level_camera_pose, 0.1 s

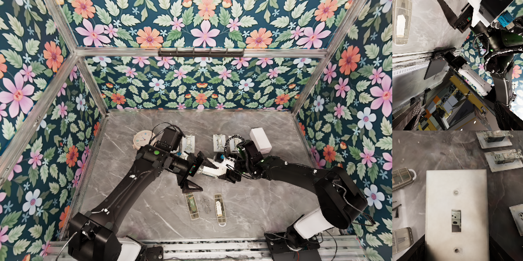R 131 833 423, -62 75 25, 24 -12 96, 66. L 46 658 305, 85 50 -13, 49 -70 52, 91. Camera 923, 1 79 61, 100 -2 0
R533708356438575525524488596066 L512664326585550487549430552091

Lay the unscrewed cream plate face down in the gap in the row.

R536697354424557530517473595025 L517651326595523480530425559092
